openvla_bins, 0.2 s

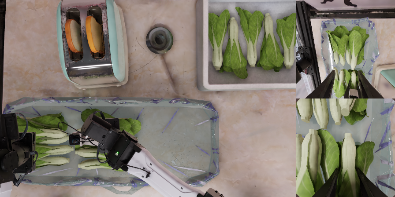R -149 107 906, -39 -5 92, -4 -100 -7, 44. L -341 142 784, -17 5 98, -1 -100 5, 56. Camera 953, -3 -4 -100

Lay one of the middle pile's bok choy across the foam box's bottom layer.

129 129 129 127 130 129 93 128 128 128 128 128 128 150
